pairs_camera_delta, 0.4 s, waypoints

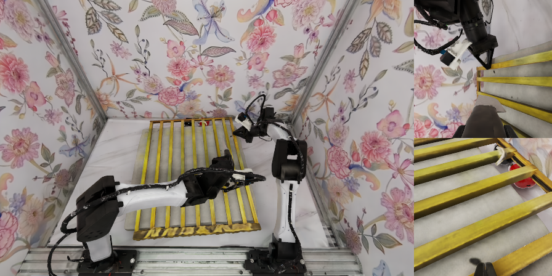R 149 -25 1011, -82 8 57, 36 -70 62, 0. L 83 89 754, 41 -41 81, 2 90 44, 33. Camera 842, 1 -66 -75

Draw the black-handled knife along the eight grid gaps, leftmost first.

R: position x=+1 y=+13 z=+11 rotation rx=-2.4 ry=+2.5 rz=-0.9 | L: position x=+9 y=-39 z=+41 rotation rx=+0.9 ry=+0.5 rz=+0.8 grip=-33
